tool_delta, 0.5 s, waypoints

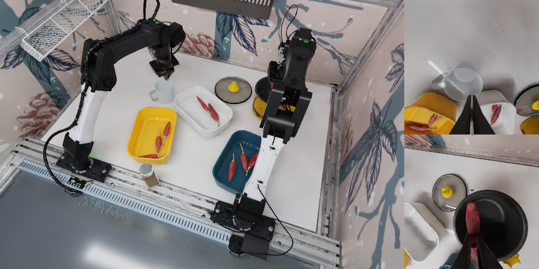R 276 671 709, -14 89 43, 98 18 -6, 11. L -151 724 785, -4 99 14, 84 -5 54, 4. Camera 842, 0 83 56, 100 0 0

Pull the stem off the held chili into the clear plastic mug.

R500506504497501498498 L507479503508503496497
